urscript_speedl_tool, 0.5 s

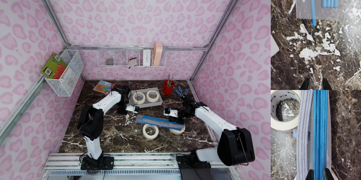R 256 763 359, -49 87 9, 17 -1 99, 14. L -71 772 416, 15 99 -3, -18 0 -98, 18. Camera 871, 0 77 64, 100 0 0

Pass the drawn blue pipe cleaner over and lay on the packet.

speedl(in_tool([0.016, -0.003, -0.070, 0.01, 0.01, -0.01]), a=5) # right
rq_move(144) # right
speedl(in_tool([0.000, 0.000, 0.000, 0.00, 0.00, 0.00]), a=5) # left
rq_move(205) # left
